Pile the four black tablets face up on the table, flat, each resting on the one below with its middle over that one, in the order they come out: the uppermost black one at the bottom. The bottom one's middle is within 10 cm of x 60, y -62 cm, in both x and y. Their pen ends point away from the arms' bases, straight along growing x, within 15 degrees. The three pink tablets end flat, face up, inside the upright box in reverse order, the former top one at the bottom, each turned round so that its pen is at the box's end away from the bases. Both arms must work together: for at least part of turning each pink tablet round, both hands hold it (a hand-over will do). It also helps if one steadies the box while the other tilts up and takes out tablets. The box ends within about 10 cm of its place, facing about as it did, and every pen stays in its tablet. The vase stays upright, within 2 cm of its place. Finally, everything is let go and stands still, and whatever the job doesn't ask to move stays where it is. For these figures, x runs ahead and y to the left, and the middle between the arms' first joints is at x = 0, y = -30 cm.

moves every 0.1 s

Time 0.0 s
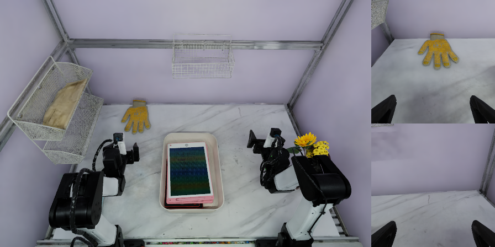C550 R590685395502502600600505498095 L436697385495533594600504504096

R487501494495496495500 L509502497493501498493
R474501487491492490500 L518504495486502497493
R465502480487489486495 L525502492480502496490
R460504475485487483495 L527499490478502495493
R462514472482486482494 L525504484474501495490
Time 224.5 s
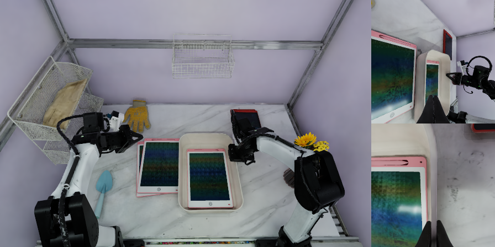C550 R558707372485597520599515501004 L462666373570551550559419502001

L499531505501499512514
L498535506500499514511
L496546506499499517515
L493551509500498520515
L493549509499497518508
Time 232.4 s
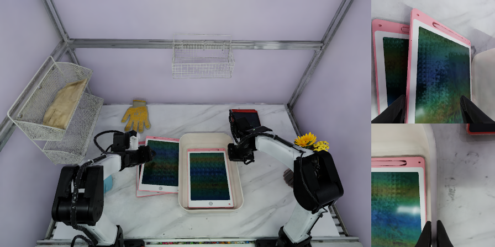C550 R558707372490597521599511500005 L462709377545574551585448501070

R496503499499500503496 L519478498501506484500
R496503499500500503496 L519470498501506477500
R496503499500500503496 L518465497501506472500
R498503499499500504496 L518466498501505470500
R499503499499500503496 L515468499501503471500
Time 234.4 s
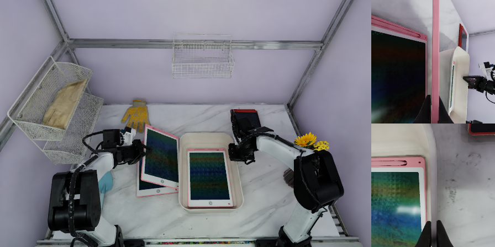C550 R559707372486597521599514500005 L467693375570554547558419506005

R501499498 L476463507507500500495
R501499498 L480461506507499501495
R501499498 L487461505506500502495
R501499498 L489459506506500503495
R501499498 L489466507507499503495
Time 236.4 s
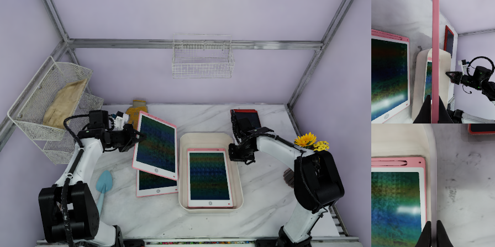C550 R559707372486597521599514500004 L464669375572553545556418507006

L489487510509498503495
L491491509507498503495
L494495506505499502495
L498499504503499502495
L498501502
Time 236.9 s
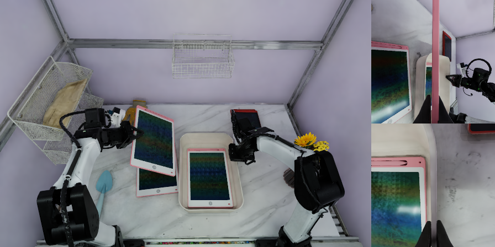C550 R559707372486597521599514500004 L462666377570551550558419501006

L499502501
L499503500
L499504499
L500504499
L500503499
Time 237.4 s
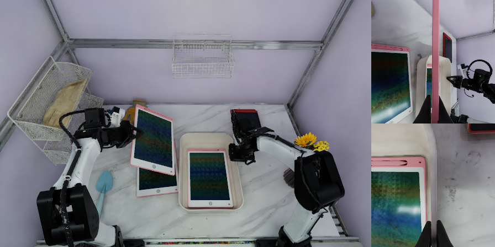C550 R559707372486597521599514500004 L461666378569551551559419500006

L501503498
L501503498
L501503498
L501503498
L501503499
L501502499
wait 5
L515500498499498499495
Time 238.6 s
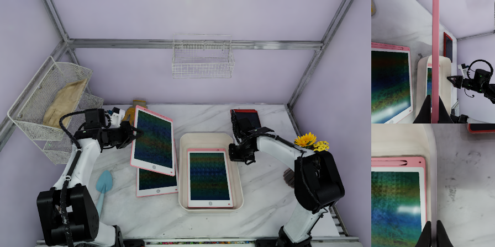C550 R559707372486597521599514500004 L461666377569551551559419502006

L529500496499497499495
L530499496499496500495
L533496496501497500495
L531496498502496500495
L531498497503497500495
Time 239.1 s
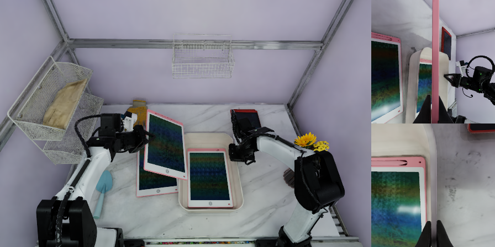C550 R559707372486597521599514499004 L475667373569552550559419503006

L535502496503497500495
L535505497504496499495
L532506499505495499495
L531508500505495499495
L531508502506495499495
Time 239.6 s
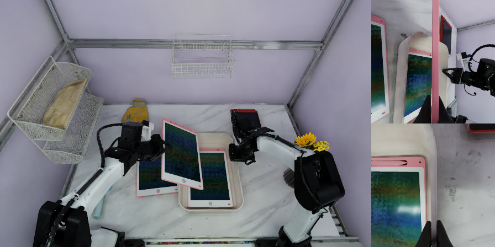C550 R559707372486597520599514499004 L489673367570553548559419504006

L531507502507495499495
L533509501507495498495
L533510502507495498495
L533511503507495498495
L534513507506495498495
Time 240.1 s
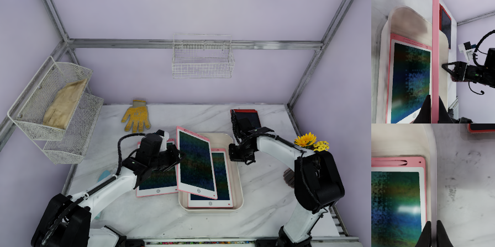C550 R559707372486597520599514499004 L505681360571552548559419501006

L535516510505496498495
L532515512504496498495
L529514512504496498495
L525512511505496498495
L522510510505497498495
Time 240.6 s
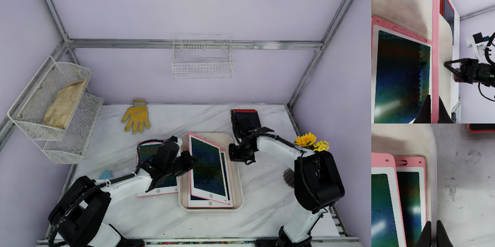C550 R559707372486597520599514499004 L517690359571553546559419501006

L519508510505497498495
L514507509504497499495
L510506508503498500495
L507506507503498500495
L506506507503498500495
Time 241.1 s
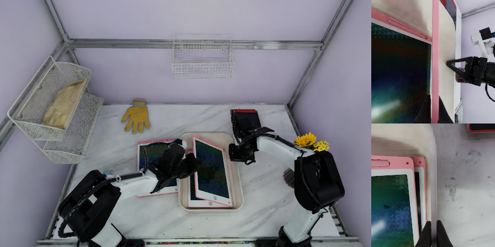C550 R559707372486597520599514499004 L521694359571553546559419501006

L507507507503498500495
L507508506502499500495
L506509505
L505507505
L504504505
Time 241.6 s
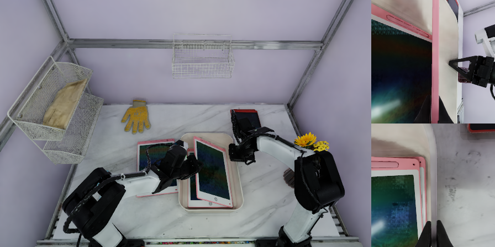C550 R559707372486597520599514499004 L522696359571553545559420501006

L504503506
L503502506
L503502506
L503502506
L502501505
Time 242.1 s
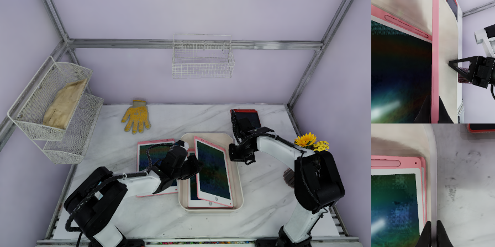C550 R559707372486597520599514499004 L523696359572553546559419501006

L501501504
L500500502
hold
hold
hold
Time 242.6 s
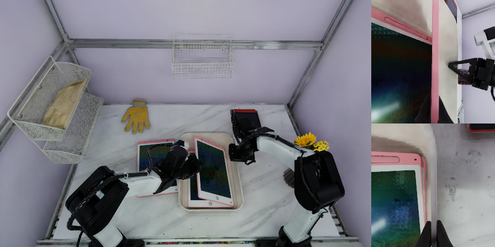C550 R559707372486597520599514499004 L523697360571552547559419501006

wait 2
L502502499499501504516
L505504498499501506516
L503508498497503512534
L499513497496504516522
L493521496494504522528
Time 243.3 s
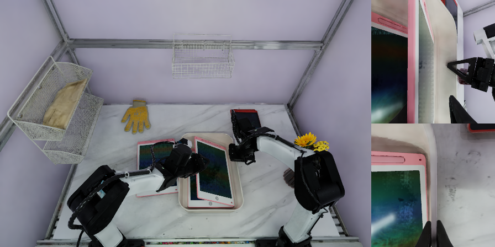C550 R559707372486597520599514499004 L525696360569556546563423499045

L488529493493504527517
L486534491492504530520
L484535491492504531512
L483535490493503531514
L483535490493502532508
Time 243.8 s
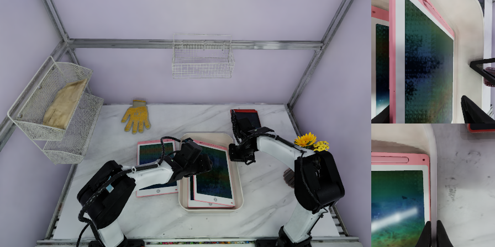C550 R559707372486597520599514499004 L524703360552574542582443500074

L483533489494502532510
L482532490494501532506
L481528489495501532505
L480525489495501532500
L479516488496501532500
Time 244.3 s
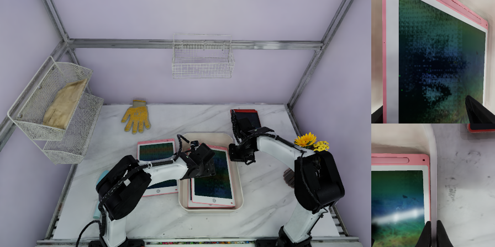C550 R559707372486597520599514499004 L523711360526587541596472501084

L478509487495501533500
L478488487495501527500
L478470487495501521500
L479456487495501516500
L478447488495500513500
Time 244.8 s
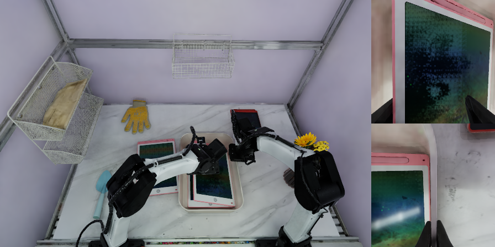C550 R559707372486597520599514499004 L523703360509591541599490500084

L469449492496500510500
L460453495496500507500
L447472499496500505500
L439489504495500504500
L437506505495501503500
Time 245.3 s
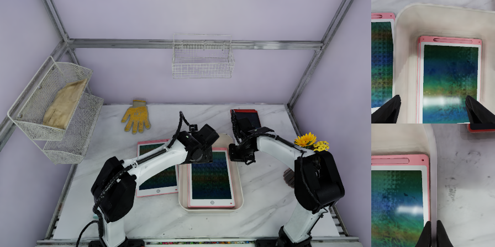C550 R559707372486597520599514499004 L512689364510590543599488502084

L441515502494502502494
L449515502496503500494
L453510504497504497500
L455508505499504496500
L455508505499504495500
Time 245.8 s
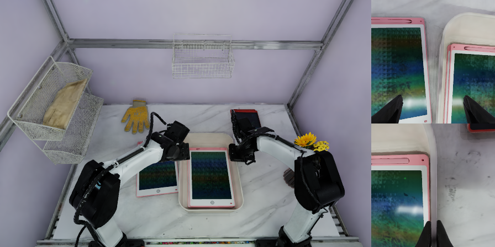C550 R559707372486597520599514499004 L493694370513589543599484504079

L456510503499504495500
L457512501499504495500
L458512500499504495500
L459512500500505495500
L460512500500505494493
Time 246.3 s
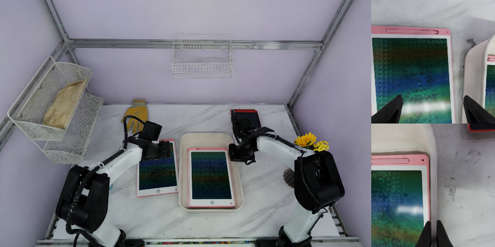C550 R559707372486597520599514499004 L474699375518587546597477504077

L460513499501505494493
L464512497501505494500
L476508495500505495500
L482506494500505495500
L485505493500505496500
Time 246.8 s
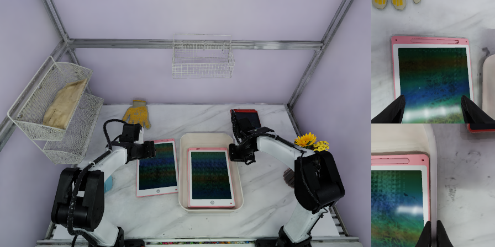C550 R559707372486597520599514499004 L462703379523584550596472503072

L485508490499504496500
L484509489497503497500
L488508489497503497500
L491507489497504497500
L493509487496503497500
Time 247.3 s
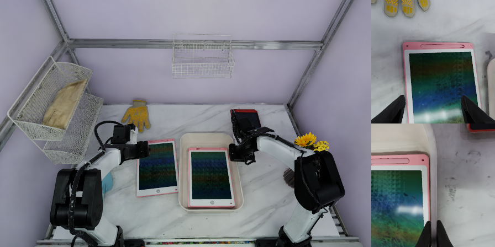C550 R559707372486597520599514499004 L455703380526580553595469501072

L493510487495503497500
L493511487495502497500
L493512487495502497500
L495513485494502497500
L499512485493502498500
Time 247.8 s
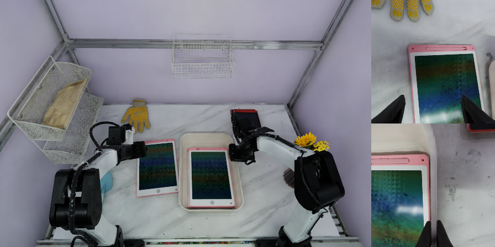C550 R559707372486597520599514499004 L452704381527579555595467500072

L501512485493502498500
L501512485493502498500
L501512485493502498500
L501512485492502498500
L500511485492501498500
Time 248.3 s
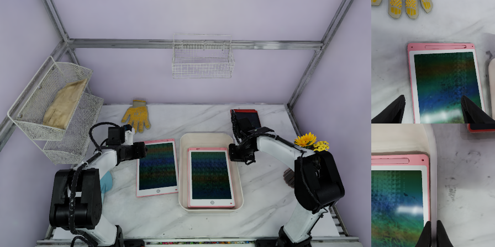C550 R559707372486597520599514499004 L452704380529579554594466499072

L500509488493501499500
L500507491495500499500
L501505494497500500500
L500503497
hold
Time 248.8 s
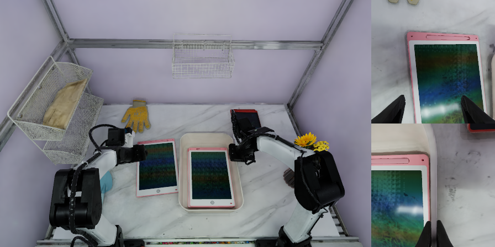C550 R559707372486597520599514499004 L453706377530582549594466500072

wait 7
L500499502
hold
L500511494
L500522486
L501528486
L501523493
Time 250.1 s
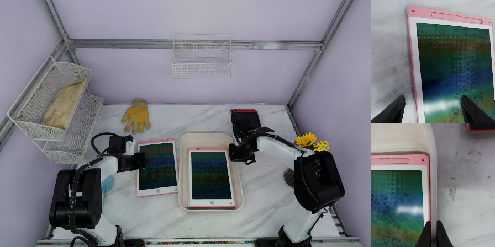C550 R559707372486597520599514499004 L453715371530584546594465501072

L502511506505500500500
L504506510505500500500
L509502509504500500500
L514502505502500499500
L522502505
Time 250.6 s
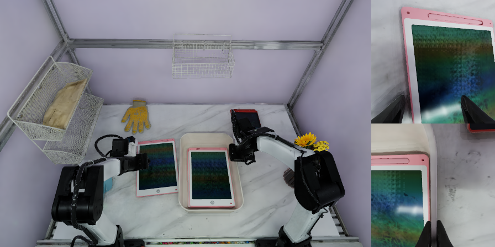C550 R559707372486597520599514499004 L455717373530581550594466499072

L526501507500500498500
L527501510
L528501512499500497500
R497500500 L525501510498501496500
R494500500 L525500504497503494500
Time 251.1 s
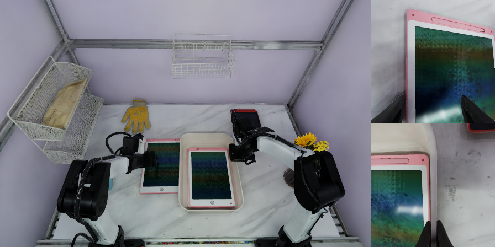C550 R559707372486597520599514500004 L463717377530580552594466498072

R493500500 L523498499497504491500
R491500501 L524496496497505488500
R491500501 L524495497497506488500
R491501500 L525494497498507487500
R491502500 L525490497498507485500
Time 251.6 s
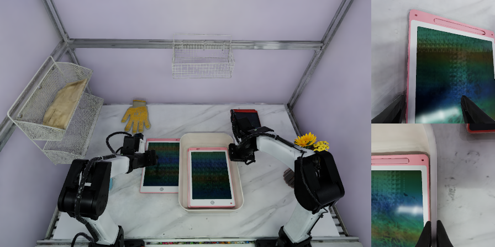C550 R559707372487597520599513499004 L463717378531580552594465499072

R491502500 L525486498498508484500
R491502500 L525481498499508481500
R491502500 L525477498499508480500
R492503500 L525473497499508478500
R492503500 L524469497500508477500
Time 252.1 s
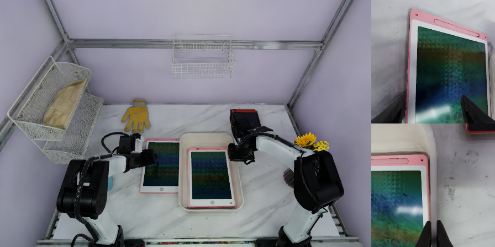C550 R559707372489597520599512499005 L463716378538577551589455500072

R493503500 L524466497500508477500
R493502500 L525463497501508478500
R494502500 L525459497501508478500
R495502500 L525456497501508477500
R496502500 L525454497501507474500
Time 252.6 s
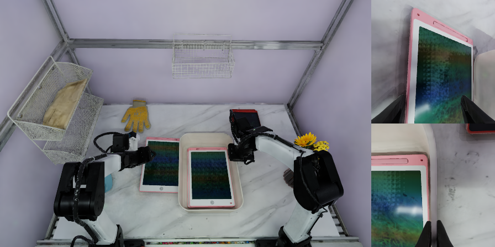C550 R558707372489597520599511499005 L462711378547573550583445502072

R497502500 L525453497502507472500
R498502500 L526455497502507470500
R500502500 L527456497503507469500
R501502500 L529461499503506474480
R502502500 L531465500504506479480
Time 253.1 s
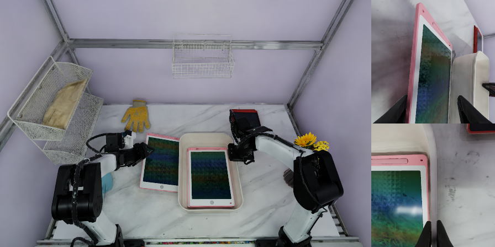C550 R558707372489597520599512499005 L464704378562560551567426505058

R502502500 L528471500504505485470
R502501499 L525475500503504489481
R503501499 L521476500503503493471
R503501499 L518477500504503495481
R504501499 L512480501505502496475
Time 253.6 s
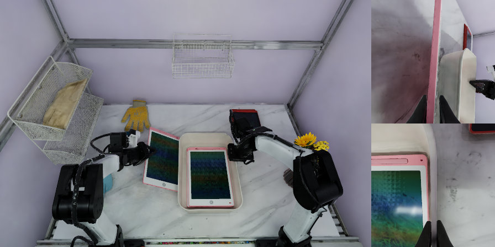C550 R558707372488597520599512499005 L470701378567555549561421506016

R505500499 L506484502505502497484
R505499498 L503487501503501498494
R504500498 L500492500500499498495
R503500498 L491481500500499498495
R503500497 L481471500
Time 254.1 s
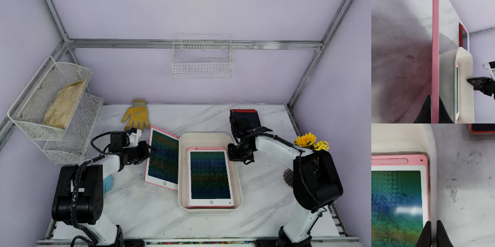C550 R558707372487597520599513499005 L471699378569553549560420501006

R503500498 L483470499
R503500497 L480461500
R503500498 L483452500504503498495
R503500497 L488453501505504497495
R503500497 L495443501507505497495
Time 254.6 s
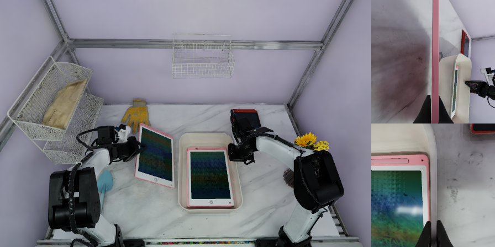C550 R558707372486597521599515500004 L461692379565557550561422508006

R503500498 L504442498506506496495
R503499498 L507440497506506496495
R502499498 L508448498507505496495
R502499499 L508453497506505496495
R502499498 L508457497506504495495
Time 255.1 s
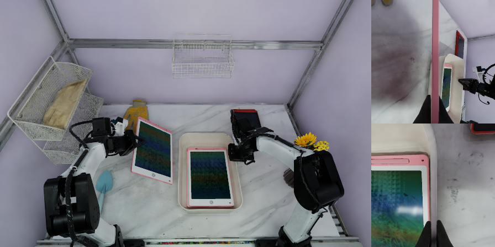C550 R558707372485597521599515500004 L460682378566557549562422508006

R502499498 L508456498506504496495
R502499498 L508455499507504496495
R502500499 L508455499508504496495
R502500499 L507458499508504496495
R502499499 L507460498508504496495
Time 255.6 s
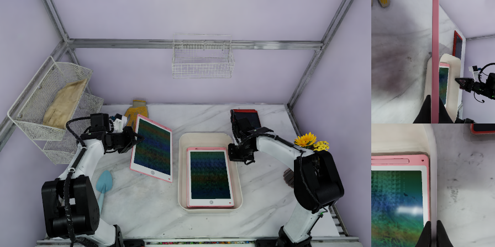C550 R558707372485597521599515500004 L460677378566557548562422509006

R502499499 L507460499508504496495
R502499499 L507459499508504496495
R502499499 L507460499509504496495
R502500499 L507463499509504496495
R502499499 L508466499508504496495
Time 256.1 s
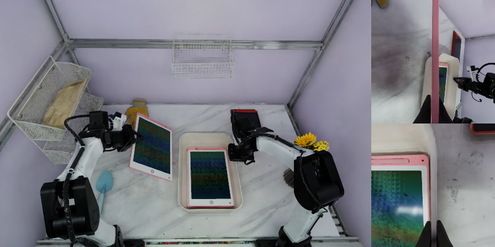C550 R558707372485597521599515500004 L460675378566558548562422509006

R502500499 L508467499508504496495
R502499499 L507467500509504496495
R502499499 L507468500509504496495
L507471500508503496495
L506480499506503497495
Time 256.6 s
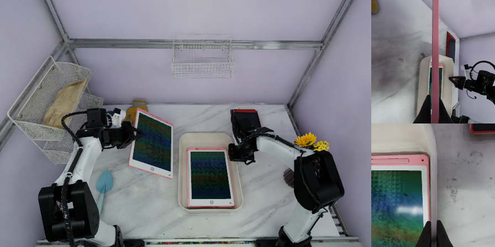C550 R558707372486597521599515500004 L462667378568553550560420503006

L503491499503502498495
hold
L500503501
L499503502
L499503502
L499503502
L499503502
L499503502
L499503502
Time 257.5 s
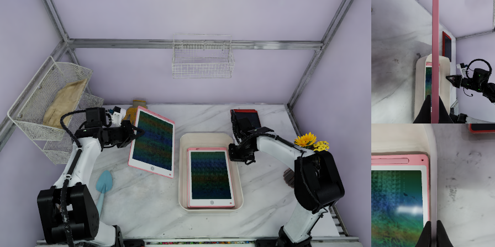C550 R558707372486597520599514500004 L462666378570551550558419500006

L500503501
L499503501
L514502501500496500495
L529501500501492500495
L528502498500492500495
L529499493501491500495
L527495494503491500495
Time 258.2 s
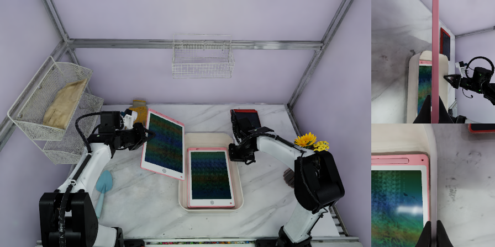C550 R558707372486597520599514500004 L474667376570551550558419501006

L526497494504491501495
L531502492503493500495
L531506493504492500495
L528508495504491499495
L528510496504492499495
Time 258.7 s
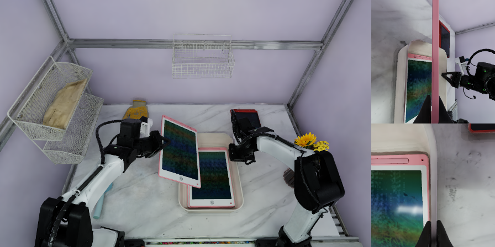C550 R558707372486597520599514500004 L490672370570551550559419501006

L527510498505492499495
L526509499506492498495
L527512499506492498495
L528515500505492498495
L528516501504492498495
